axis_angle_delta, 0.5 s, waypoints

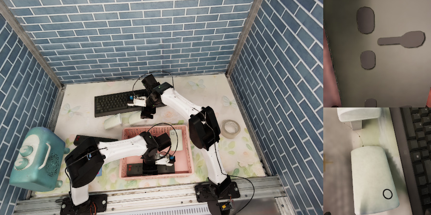R 414 17 121, 18 49 -85, 98 -9 16, 87. L 132 -6 21, -15 0 -99, -99 4 15, 75. Camera -119 -46 904, 57 -4 -82, -9 -100 -1

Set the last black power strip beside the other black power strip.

right position: -0.1 -0.7 1.1; rotation: -0.61 0.79 -0.01 0.7; gripper: 8.8
left position: -0.1 0.2 -0.1; rotation: 0.82 0.56 -0.07 1.0; gripper: 7.5
